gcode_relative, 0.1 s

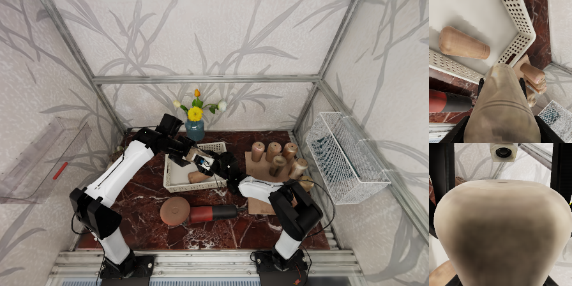R 391 14 208, 66 73 -18, 69 -48 54, 59. L 368 42 263, 31 -49 -82, 68 -49 55, 69. Camera -91 -45 878, 64 -1 -76, -4 -100 -1

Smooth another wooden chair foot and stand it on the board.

T1 G91 G1 X-0.3 Y0.3 Z-0.5 A0.0 B0.0 C0.0 S19.2
T2 G91 G1 X0.0 Y0.0 Z0.0 A0.0 B0.0 C0.0 S94.8
